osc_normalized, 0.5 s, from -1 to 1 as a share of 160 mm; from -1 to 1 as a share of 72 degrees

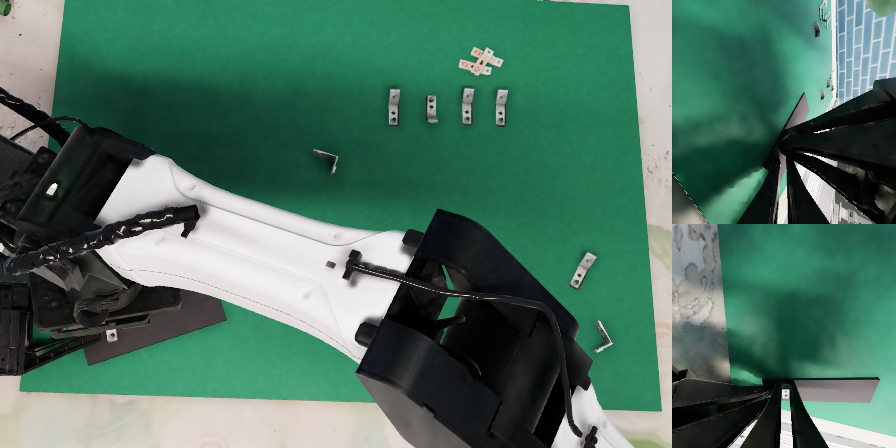R 215 111 23, -2 9 -100, 18 -98 -9, 7. L 197 132 18, 8 -85 -52, -18 -52 83, 6. Camera 1 -3 854, 32 -8 -94, -4 -100 7

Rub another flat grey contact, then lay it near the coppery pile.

[0.168, -0.503, -0.016, -0.021, -0.009, 0.006, 1.00, 0.002, -0.002, 0.000, 0.000, 0.000, 0.000, 0.84]
